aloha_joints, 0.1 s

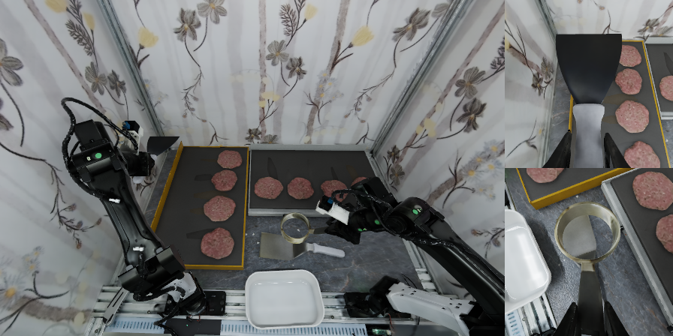R joints 33 60 67 -67 -17 -28, 173 -130 229, 22 50 -84, 91 -41 0, 25. L joints 36 87 116 -80 26 26, 312 440 375, 70 -2 -71, -1 -100 1, 31. Camera -133 106 867, 65 1 -76, 1 -100 -1
[0.620, 1.518, 2.018, -1.399, 0.453, 0.458, 0.33, 0.580, 1.051, 1.167, -1.173, -0.292, -0.488, 0.26]

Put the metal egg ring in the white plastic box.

[0.620, 1.518, 2.018, -1.399, 0.453, 0.458, 0.00, 0.870, 0.921, 1.036, -1.098, -0.363, -0.518, 0.00]
